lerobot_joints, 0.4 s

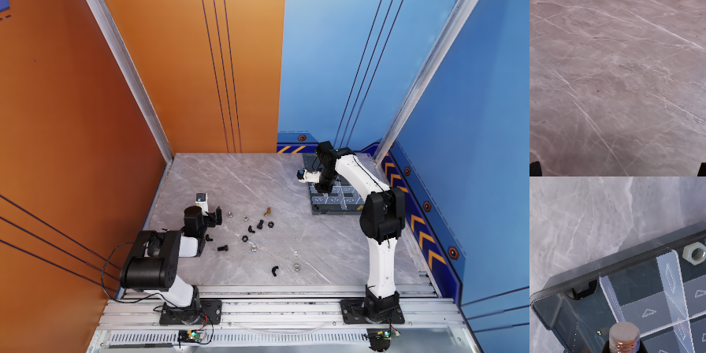R joints 15 124 112 -68 0 -57, 443 -186 113, 17 3 -99, 94 -32 15, 15. L joints 0 91 20 44 -1 2, 377 305 70, 90 1 -44, -1 -100 -5, 95. Camera -123 56 875, 65 0 -76, 0 -100 0
{"right_j1.pos": 15.2, "right_j2.pos": 124.3, "right_j3.pos": 112.4, "right_j4.pos": -68.2, "right_j5.pos": 0.3, "right_j6.pos": -56.8, "right_grip.pos": 16, "left_j1.pos": -0.2, "left_j2.pos": 90.6, "left_j3.pos": 20.3, "left_j4.pos": 44.5, "left_j5.pos": -0.9, "left_j6.pos": 2.0, "left_grip.pos": 99}

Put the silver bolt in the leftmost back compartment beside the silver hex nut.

{"right_j1.pos": 12.5, "right_j2.pos": 136.3, "right_j3.pos": 131.9, "right_j4.pos": -72.2, "right_j5.pos": 0.2, "right_j6.pos": -70.0, "right_grip.pos": 0, "left_j1.pos": -0.2, "left_j2.pos": 90.6, "left_j3.pos": 20.3, "left_j4.pos": 44.5, "left_j5.pos": -0.9, "left_j6.pos": 2.0, "left_grip.pos": 99}
